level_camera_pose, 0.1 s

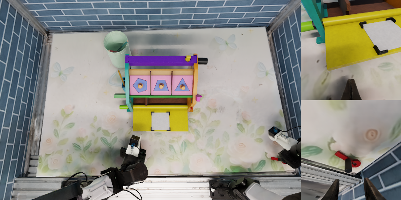R 531 802 -24, 17 96 -21, 82 -3 57, 39. L -68 842 50, 24 50 83, 96 0 -28, 0. Camera 868, -2 97 26, 100 2 0
R633700244517596479582497557039 L483710262524550583596500472000

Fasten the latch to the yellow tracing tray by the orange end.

R633703243517596479582498557040 L483710262524550583596500473000
